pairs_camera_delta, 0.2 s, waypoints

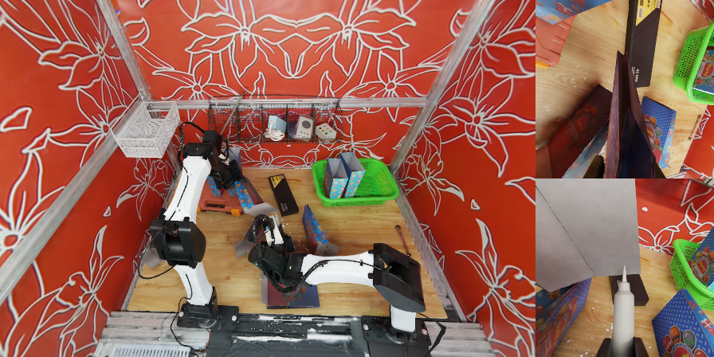R 37 177 799, 5 -55 83, 95 -24 -21, 16. L -99 17 826, 48 36 80, 79 -58 -21, 27. Camera 881, -2 -67 -74

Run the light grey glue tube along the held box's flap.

R: position x=+7 y=+4 z=+11 rotation rx=+0.2 ry=-1.0 rz=-0.2 grip=-6 | L: position x=+0 y=+0 z=+0 rotation rx=-0.5 ry=+0.2 rz=+0.0 grip=-4
